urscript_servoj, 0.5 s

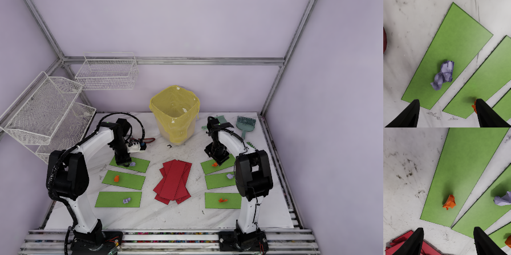R joints 14 110 86 -66 -1 63, 348 -211 77, 0 0 -100, -76 -65 0, 62. L joints -9 110 85 -67 -1 61, 350 245 74, -2 1 -100, -95 -32 2, 65. Camera -109 -81 905, 63 -1 -78, 0 -100 1
servoj([0.2461, 1.9166, 1.4940, -1.1514, -0.0136, 1.1055]) # right
rq_move(84) # right
servoj([-0.1652, 1.9195, 1.4903, -1.1668, -0.0155, 1.0668]) # left
rq_move(76) # left

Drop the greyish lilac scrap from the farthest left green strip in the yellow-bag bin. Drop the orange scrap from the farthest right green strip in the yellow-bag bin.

servoj([0.2200, 1.9624, 1.3768, -0.9929, -0.0145, 1.2980]) # right
rq_move(85) # right
servoj([-0.1789, 1.9845, 1.4147, -1.0211, -0.0184, 1.3038]) # left
rq_move(78) # left
